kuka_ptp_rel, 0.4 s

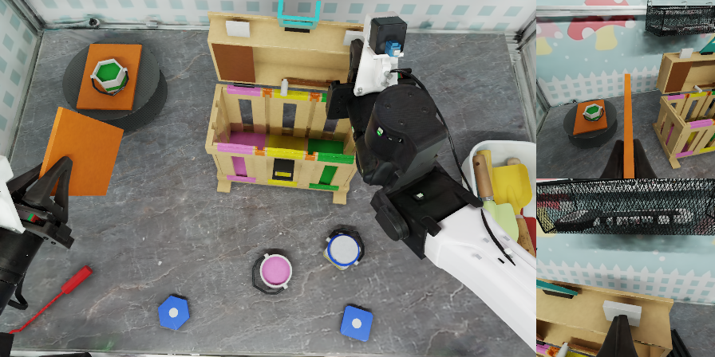R joints 32 91 65 20 23 2, 463 -106 300, 99 12 -11, 12 -99 0, 0. L joints 6 34 33 -6 20 4, 284 275 286, 96 -24 -14, -25 -97 0, 6. Camera 122 1 729, 33 2 -94, 3 -100 -1

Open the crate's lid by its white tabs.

R: PTP_REL {A1 -1.42, A2 2.58, A3 2.30, A4 0.33, A5 -1.50, A6 -0.12}
L: GRIP(0.0)
